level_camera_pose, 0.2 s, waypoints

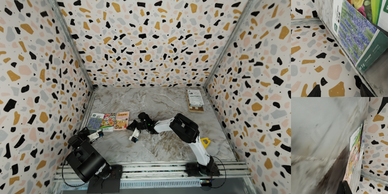R -120 860 412, -88 47 8, -47 -88 5, 2. L -407 828 370, -29 43 85, 12 90 -41, 50. Camera 902, 1 76 64, 100 -2 0
R470715353412547508453412505002 L398707342471543585512590459050

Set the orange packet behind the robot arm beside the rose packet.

R470722353415552506448415505000 L399709341469547583517588456050
